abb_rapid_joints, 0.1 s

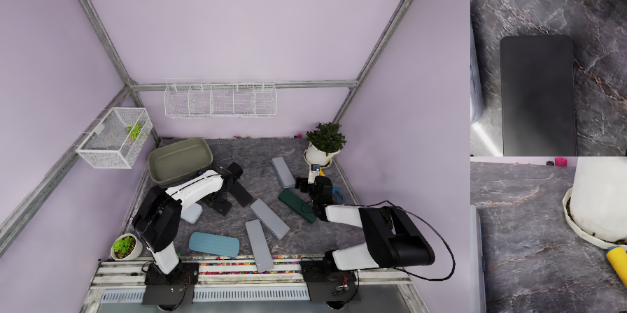R joints 3 88 23 40 9 0, 389 -317 83, 90 -14 -41, -11 -99 8, 89. L joints -38 103 75 -60 -27 -91, 308 162 84, 28 34 -90, 80 -60 2, 89. Camera -53 57 795, 63 0 -77, -1 -100 -1
T_ROB_R: MoveAbsJ [2.9,87.6,23.1,39.6,9.1,0.3], vmax, fine, tool0;
T_ROB_R: g_MoveTo 89.4;
T_ROB_L: MoveAbsJ [-37.7,103.1,74.6,-60.1,-27.1,-90.9], vmax, fine, tool0;
T_ROB_L: g_MoveTo 89.4;

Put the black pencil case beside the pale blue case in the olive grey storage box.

T_ROB_L: MoveAbsJ [-38.6,104.5,77.1,-64.8,-25.6,-94.1], vmax, fine, tool0;
